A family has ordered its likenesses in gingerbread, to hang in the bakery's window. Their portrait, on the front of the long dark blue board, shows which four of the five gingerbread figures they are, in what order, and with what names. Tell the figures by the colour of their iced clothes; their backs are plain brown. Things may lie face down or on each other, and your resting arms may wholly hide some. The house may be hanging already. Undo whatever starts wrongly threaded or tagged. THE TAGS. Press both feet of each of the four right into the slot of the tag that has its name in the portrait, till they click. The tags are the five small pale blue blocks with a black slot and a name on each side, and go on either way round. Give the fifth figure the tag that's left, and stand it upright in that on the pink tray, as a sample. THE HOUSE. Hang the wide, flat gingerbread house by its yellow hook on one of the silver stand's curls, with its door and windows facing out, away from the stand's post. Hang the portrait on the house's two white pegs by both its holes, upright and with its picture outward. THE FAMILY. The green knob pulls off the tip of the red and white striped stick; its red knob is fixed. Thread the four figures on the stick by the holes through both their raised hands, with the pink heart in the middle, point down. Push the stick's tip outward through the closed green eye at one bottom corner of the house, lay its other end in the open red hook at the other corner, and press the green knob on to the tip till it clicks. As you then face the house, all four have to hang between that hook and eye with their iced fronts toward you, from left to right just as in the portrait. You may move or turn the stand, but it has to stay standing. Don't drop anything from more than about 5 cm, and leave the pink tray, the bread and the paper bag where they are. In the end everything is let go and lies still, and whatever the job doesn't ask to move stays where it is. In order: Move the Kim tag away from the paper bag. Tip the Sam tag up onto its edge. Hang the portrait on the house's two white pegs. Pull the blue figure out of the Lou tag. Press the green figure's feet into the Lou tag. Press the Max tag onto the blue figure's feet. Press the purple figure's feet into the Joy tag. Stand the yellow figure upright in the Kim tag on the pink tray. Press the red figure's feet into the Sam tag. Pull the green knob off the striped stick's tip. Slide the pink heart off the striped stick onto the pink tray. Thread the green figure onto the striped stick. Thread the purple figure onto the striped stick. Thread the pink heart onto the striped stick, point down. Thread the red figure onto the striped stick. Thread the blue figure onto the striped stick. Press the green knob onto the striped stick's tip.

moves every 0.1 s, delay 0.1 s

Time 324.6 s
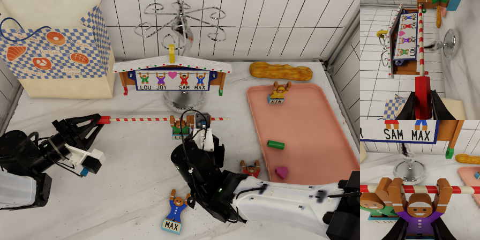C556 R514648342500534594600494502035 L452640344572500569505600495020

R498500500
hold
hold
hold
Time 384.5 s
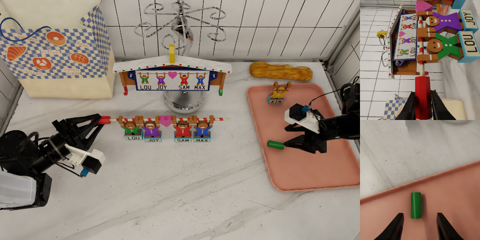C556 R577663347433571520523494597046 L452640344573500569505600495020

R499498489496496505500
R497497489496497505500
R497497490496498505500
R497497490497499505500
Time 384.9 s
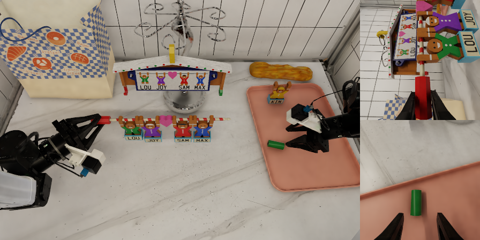C556 R578663346432571517519495598046 L452640344573500569505600495020

R497498490497500505500
R497498491497500505500
R497498492497500505500
R495498494498500505500
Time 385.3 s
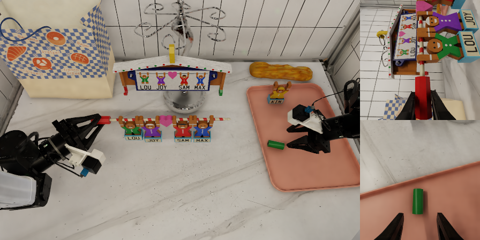C556 R579663345431571516519496598046 L452640344573500569505600495020

R495498496499500504500
R496499498499500503500
R497500499
hold
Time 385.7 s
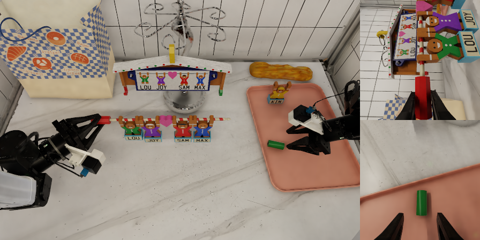C556 R578662344429569515519498598046 L452640344573500569505600495020

hold
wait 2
R498507502
R496513503
R494518505
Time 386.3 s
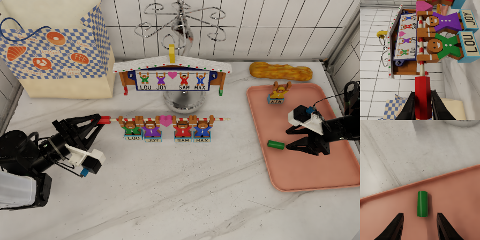C556 R577664344428568514519500598046 L452640344573500569505600495020

R494519507502501500500
R494516509
R495513510503501499500
R496510511503501499500
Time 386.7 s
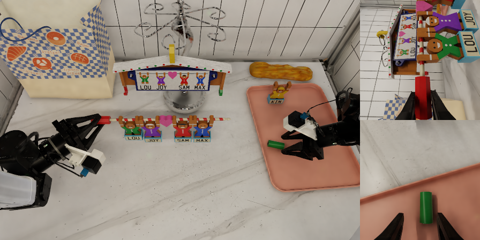C556 R576669343428568514519501598046 L452640344573500569505600495020

R497507509503501499500
R497507508
R497508507
R496509507
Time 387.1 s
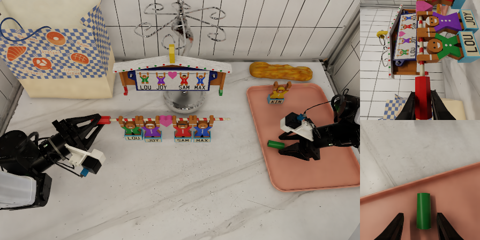C556 R575672344428568515520500598046 L452640344573500569505600495020

R496508506
R497504506
R498501506
R499500505
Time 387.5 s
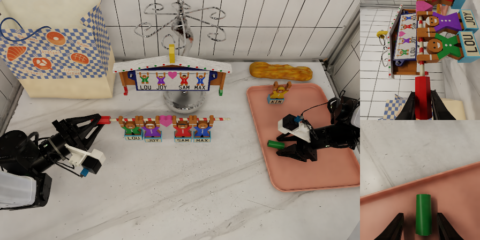C556 R574674345428568515520500598046 L452640344573500569505600495020

R499500505
R499500505
R499500504
R499500503
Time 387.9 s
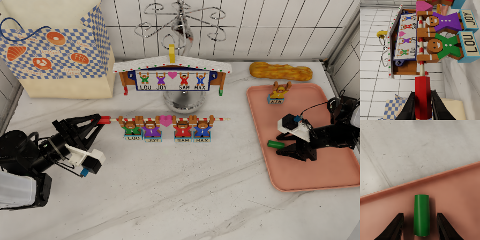C556 R574674345428568515520499598046 L452640344573500569505600495020

hold
hold
hold
hold
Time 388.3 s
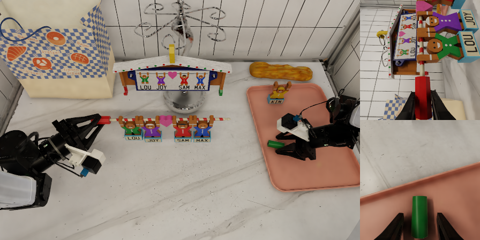C556 R574674346428568516520498598046 L452640344573500569505600495020

hold
R500500500500500500460
R500500500500500500460
R500500500500500500473
R500500500500500500481
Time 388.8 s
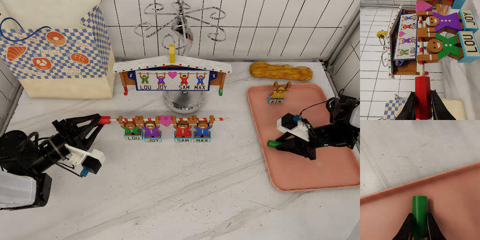C556 R574674346428568516520498598019 L452640344573500569505600495020

R500500500500500500481
R500499500500500500481
R500495500 L498501501500499500490
R500491500 L496502503500498501490
R499481500501500500490 L494502504500497501490
R498472501502499500490 L493503505500496502490
R494466507510498499490 L490503507500495502490
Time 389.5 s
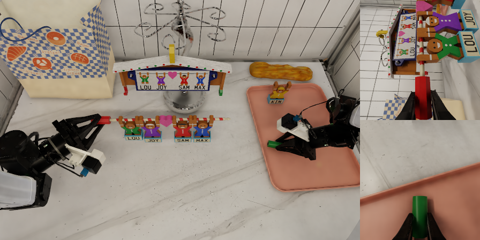C556 R574674345428568515520500598019 L452640344572500569505600495020

R491461512517498498490 L488503509501494503490
R486462516524497497490 L486502511501493503490
R484467518527496497490 L486501513502492503490
R484471521529496496490 L486500514502492503490
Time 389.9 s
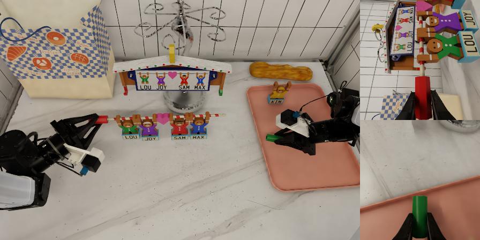C556 R570666347429567522517487598019 L450641345569502572504600493020

R486471525531497496490 L486500515502493503490
R486469526532497496490 L488500516502495503490
R487466528534497496490 L491500516501496503490
R487464529535497496490 L494500515501497502490
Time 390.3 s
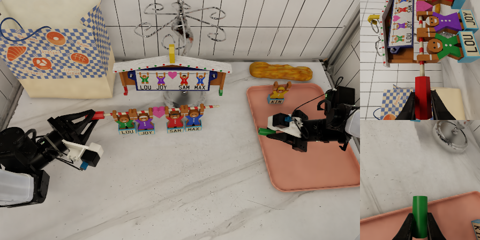C556 R563661351429561535512462592019 L447641349565503576503600494020

R487463529535497496490 L495500514501498502490
R486462530535497496490 L496500514
R486460530536497496490 L497500514
R486459529536497496490 L498499514
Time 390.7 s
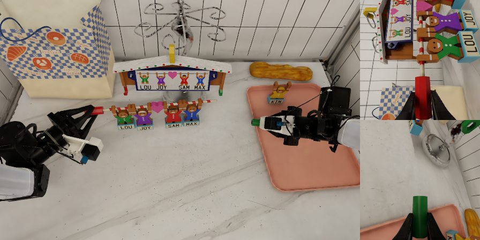C556 R559658356429554545507441581019 L446641352564503577503600494020

R487458528537497496490 L499499514
R487456528537498496490 L499499513
R488456526536498496490 L499499512
R492460522530499497490 L500500509
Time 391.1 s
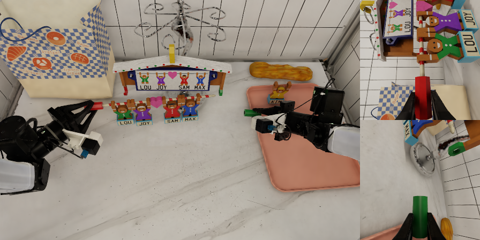C556 R552652362427540555501420560019 L445641356563503577502600494020

R495464520527500497490 L500500508
R496470517523501498490 L500499507
R496475515521501498490 L500499506
R496479514518501498490 L501499506
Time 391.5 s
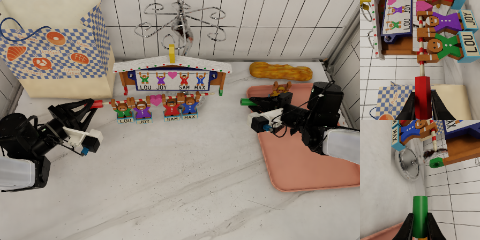C556 R549645365426530560499410543019 L445641357563503577503600494020

R498482513515501498490 L501499505
R499482512515502498490 L501499506
R499482512515502498490 L500498507
R498482512516502498490 L500498507
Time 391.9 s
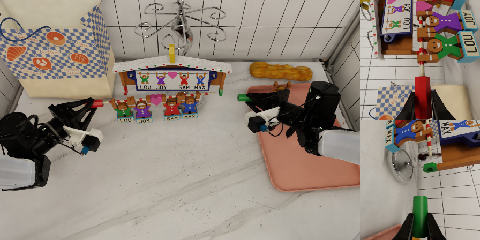C556 R548644367425525561498407536019 L445641358563504577503600493020

R500485510513502498490 L500499506
R502486509511503498490 L501499505
R504487507508503498490 L501500504
R504489507508503498490 L501499504
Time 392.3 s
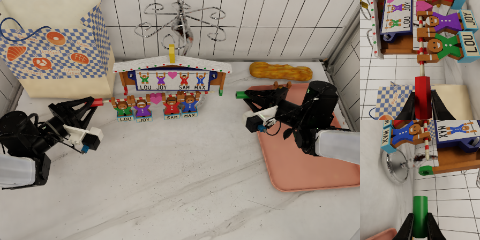C556 R546642368424522562497405530019 L445641358563504577503600493020

R504489507507503498490 L501499504
R504489507507503498490 L500499503
R504491506506503499490 L500499502
R504492505505503499490
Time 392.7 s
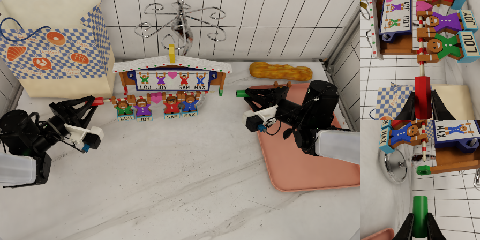C556 R547641369425520563497404527019 L445641359563503577501600494020

R503495504503502499490
R502498502
R501499501
hold
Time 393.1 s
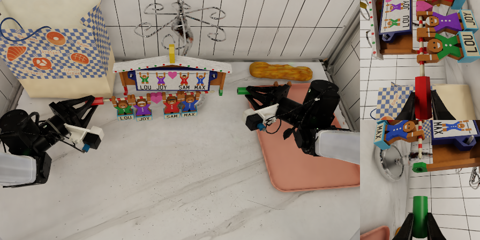C556 R547640370426519565497403524019 L445641359563503578501600495020

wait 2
L502500501
L505500501
L506500501
L507500501
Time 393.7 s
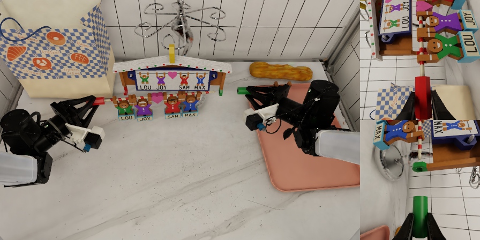C556 R547640370426519565497403524019 L446641360563503577501600495020

L503500501
hold
hold
L499498501
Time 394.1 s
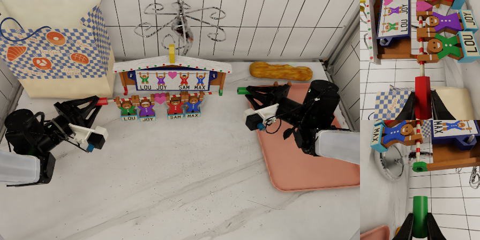C556 R547640370426519565497403524020 L447641360564504577501600494020

L499498500
L499498500
L500498500
L500498500
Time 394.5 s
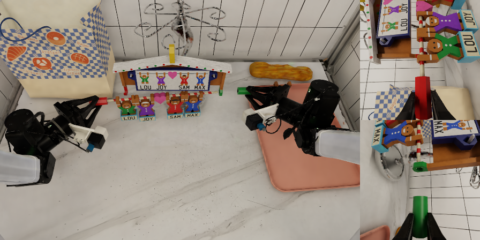C556 R547640370426519565497403525020 L447641360563504577501600494020

hold
hold
hold
hold
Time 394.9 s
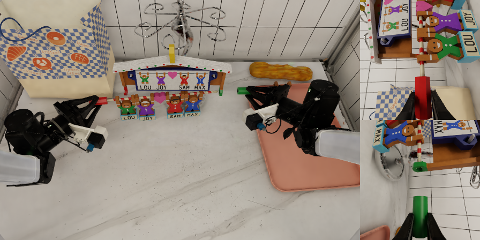C556 R547640370426519565497403525020 L447641360563503578501600495020

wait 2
L502500500
L504500501
L506500502
L510500503
L512500504
L512500504
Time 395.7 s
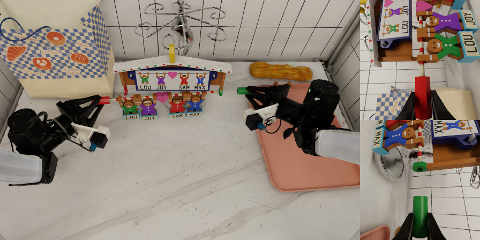C556 R547640370426519565497403525020 L450640360564503577501600496020

L510501504
L508501504499500500490
L508501504
L505502503
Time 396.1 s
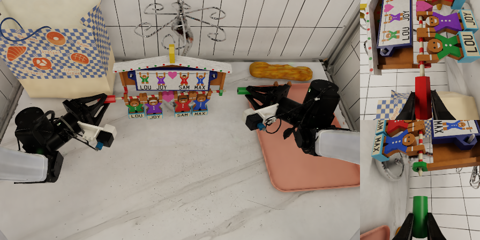C556 R547640370426519565497403525020 L453640361564503577500600496020

L506503503
L507504503
L506504503
L504505502
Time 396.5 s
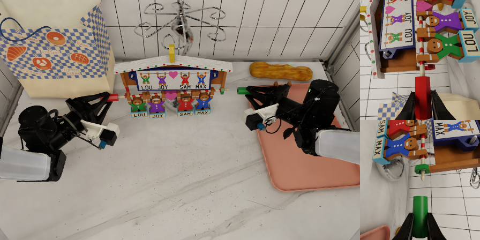C556 R547640370426519565497403525020 L456639362564502577500600497020

L501505502
L500506502
L500506501
L500505501
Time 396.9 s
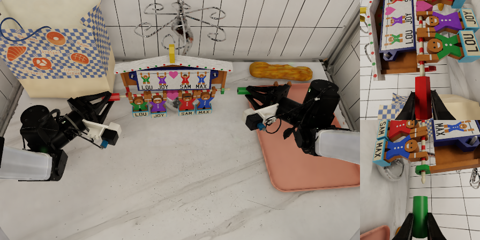C556 R547640370426519565497403525020 L456639362564502577500600497020

L500505501
L500503500
hold
hold
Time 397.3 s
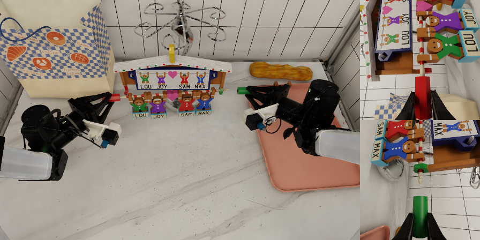C556 R547640370426519565497403525020 L456640362564504577500600495020

hold
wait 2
L501497501500501501490
L502495502
L502493505500502502490
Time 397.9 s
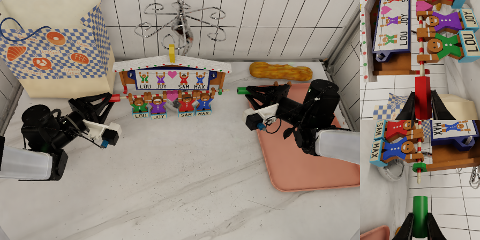C556 R547640370426519565497403525020 L456641363564504577500600494020

L502491508501503503490
L501491511502504503490
L501493511502506502490
L501497511502507502490
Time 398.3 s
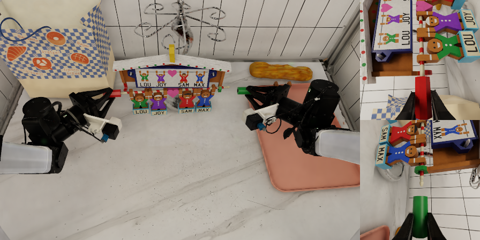C556 R547640370426519565497403525020 L456639366565505576499600494020

L501502510501508502490
L499503506500506502490
L499502504501506501490
L499504504501505500490
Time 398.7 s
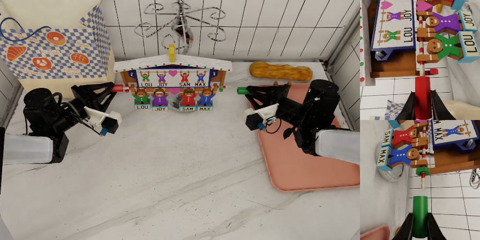C556 R547640370426519565497403525020 L457638370569505572499600494020

L499504503501504500490
L498505501501503499490
L498504499502502498490
L498503499503502498490
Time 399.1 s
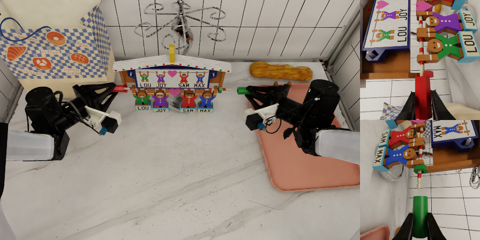C556 R547640370426519565497403525020 L457641371571506571499600493020

L497503498503501498490
L498502498503501498490
L497501498
L497501497
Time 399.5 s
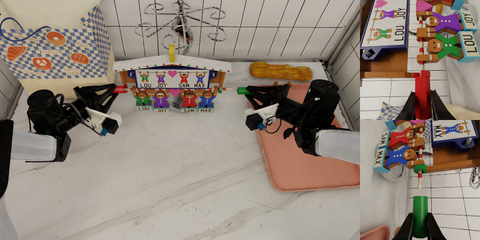C556 R547640370426519565497403525020 L457642371571503570502600494020

L497500497
L497500497
L497500497
L497501497
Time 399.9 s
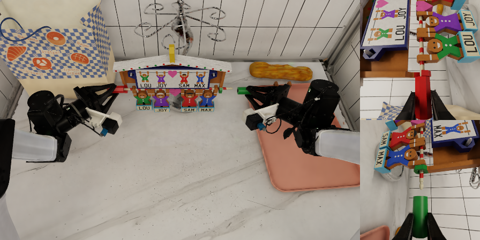C556 R547640370426519565497403525020 L457642371571502570502600495020

L498501497
L499502497
L500502498
L500502498
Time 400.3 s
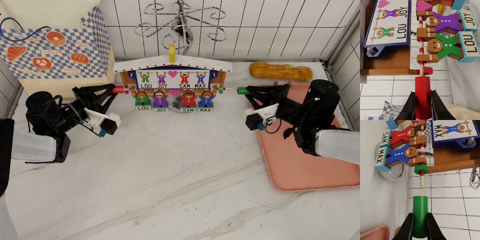C556 R547640370426519565497403525020 L456641371571501570502600496020

hold
hold
hold
hold
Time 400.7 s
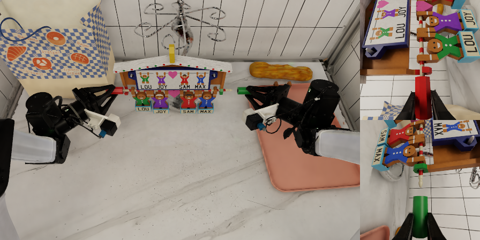C556 R547640370426519564496403525020 L456642370572501570502600496020

hold
R497500500
R494500500
R494499501
R492500501
R492500502
R493500503500503500490
R496500503500503500490
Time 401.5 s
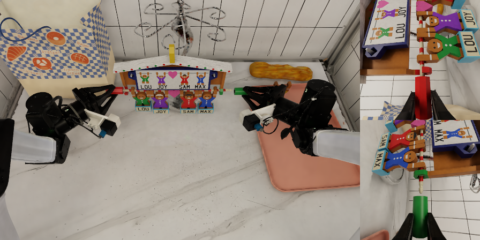C556 R544640369425519563496403525020 L456642370572501570502600496020

R499499503500503500490
R502499503500503500490
R501499503
R501500503
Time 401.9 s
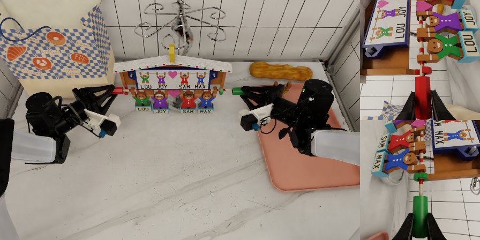C556 R544640369425519564496403524020 L456642370572501570502600496020

R501500503
R501500502
hold
hold
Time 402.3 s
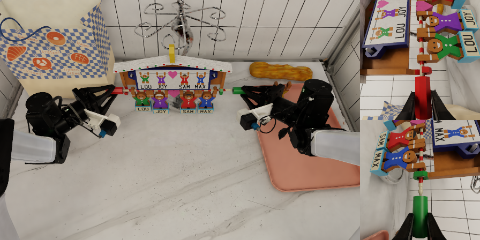C556 R544640370427520565496403525020 L456642370572501570502600496020

hold
hold
hold
hold
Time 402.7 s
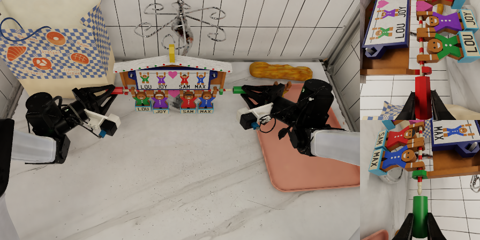C556 R544640370427519565496403524020 L456642370572501570502600496020

R498501499
R497501499
R495501499
R493501499499500501490
R491502499
R488502499
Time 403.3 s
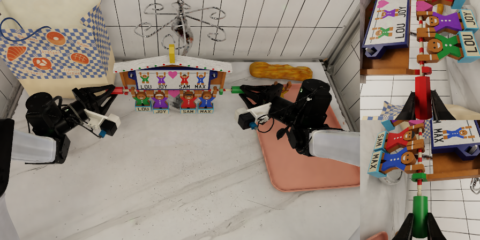C556 R542640370427519566497403525020 L456642370572501570503600495020

R490501499
R490501498
R492502499
R491502500
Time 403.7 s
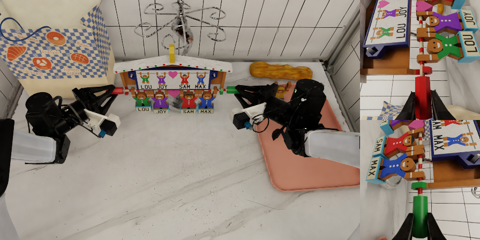C556 R540639370427519566497403525020 L456642370572501570503600495020

R491502499
R490502498
R488502498
R489502497
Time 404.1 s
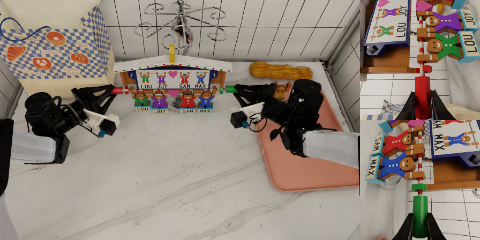C556 R539640371429520567497403525020 L456642370571501570503600495020

R490501497500497501490
R490501496500496501490
R490501496500496501490
R490501496501496501490
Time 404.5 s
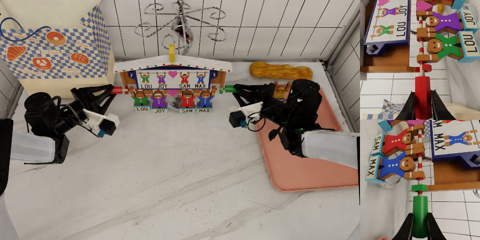C556 R538640371430520568497403526020 L455642370571501570503600495020

R491501496501496501490
R491501496501496501490
R491501496501496501490
R492501496501496500490
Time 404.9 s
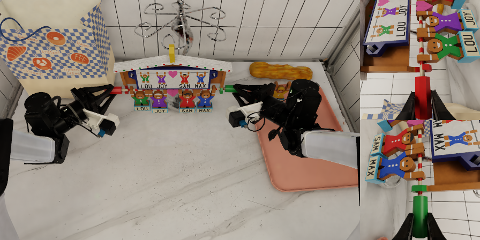C556 R538640371429520568498403526020 L455642370571501570503600495020

R493501496500496500490
R498501497
R499501498
R500501498
R499501498
R499501498
